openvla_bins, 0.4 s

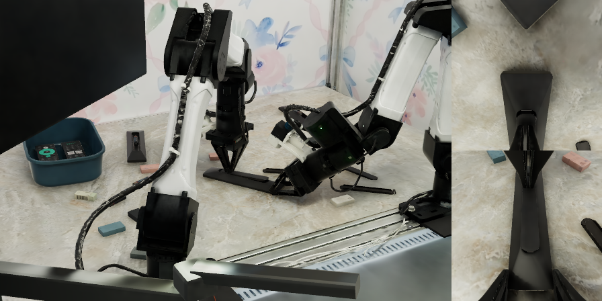R 114 73 1391, -70 41 58, 47 -35 81, 43. L 8 34 1436, -2 92 40, 48 -34 81, 0. Camera 639, 1 -92 -40

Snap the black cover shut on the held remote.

128 128 128 128 128 128 92 152 118 113 119 141 100 0
